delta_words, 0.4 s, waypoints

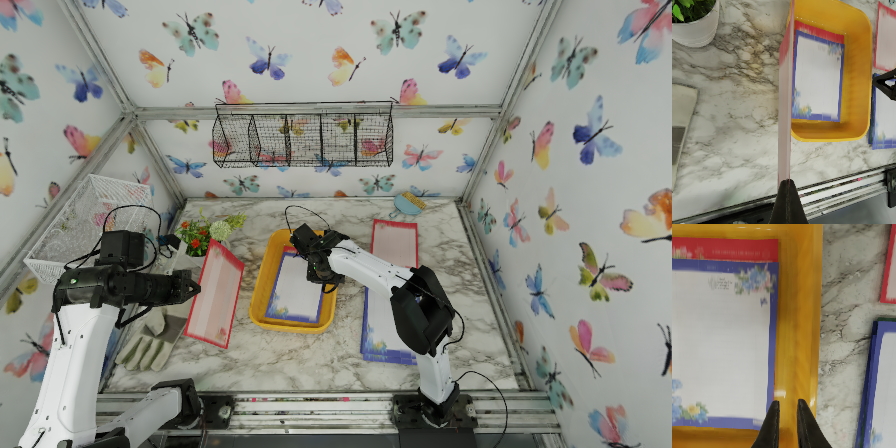R -30 782 445, 1 95 31, 100 1 -7, 15. L -330 631 327, 33 85 42, 94 -34 -6, 1. Camera 901, -1 77 63, 100 1 0

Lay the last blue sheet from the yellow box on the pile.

R left 76 down 38 away 23 tipaway 3 cw 2 tipright 5 open 1 L right 0 tipaway 0 close 1
